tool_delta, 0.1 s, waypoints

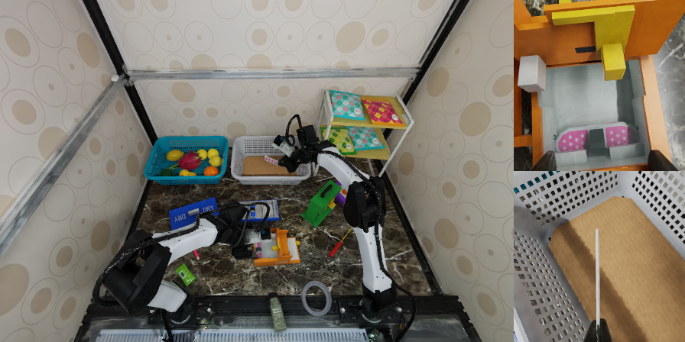R 105 741 656, -58 73 35, 53 1 85, 1. L -3 815 314, 59 80 -2, -3 0 -100, 65. Camera 875, 0 77 64, 100 0 0

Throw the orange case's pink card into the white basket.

R511502497498504499499 L495502501499497500501
